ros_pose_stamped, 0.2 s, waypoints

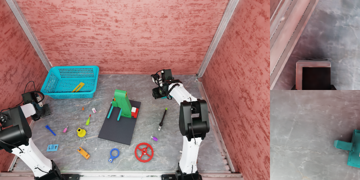R 483 -213 93, 43 23 -87, 39 -92 -5, 40. L 384 505 23, 45 23 -87, 45 -89 0, 33. Camera -123 -66 882, 63 -1 -78, 0 -100 1
right_pose: {position: {x: 0.4834, y: -0.2128, z: 0.0935}, orientation: {x: -0.949, y: -0.187, z: -0.242, w: 0.076}}
right_gripper: {position: 0.0397}
left_pose: {position: {x: 0.3845, y: 0.5047, z: 0.0228}, orientation: {x: -0.940, y: -0.223, z: -0.251, w: 0.061}}
left_gripper: {position: 0.0330}

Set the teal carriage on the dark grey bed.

right_pose: {position: {x: 0.5020, y: -0.2280, z: 0.0887}, orientation: {x: -0.957, y: -0.132, z: -0.255, w: 0.044}}
right_gripper: {position: 0.0393}
left_pose: {position: {x: 0.3847, y: 0.5046, z: 0.0230}, orientation: {x: -0.940, y: -0.223, z: -0.251, w: 0.060}}
left_gripper: {position: 0.0237}
